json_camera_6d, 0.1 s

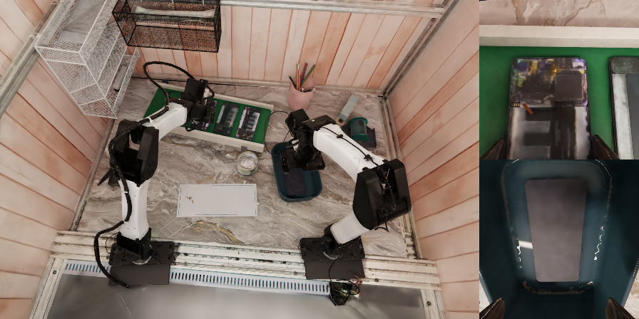R 200 34 935, 0 47 88, 100 -8 4, 86. L -141 -183 1085, 13 -11 99, 97 22 -10, 70. Camera 942, 0 -46 -89
{"right": {"position": [0.200, 0.034, 0.935], "rotation": [-0.092, -0.877, 0.472, 0.996, -0.081, 0.043], "gripper": 0.086}, "left": {"position": [-0.141, -0.183, 1.085], "rotation": [0.203, -0.970, -0.132, 0.971, 0.217, -0.104], "gripper": 0.070}}

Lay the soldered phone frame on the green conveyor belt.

{"right": {"position": [0.200, 0.034, 0.935], "rotation": [-0.092, -0.877, 0.472, 0.996, -0.082, 0.042], "gripper": 0.087}, "left": {"position": [-0.141, -0.184, 1.084], "rotation": [0.202, -0.970, -0.134, 0.971, 0.217, -0.104], "gripper": 0.087}}
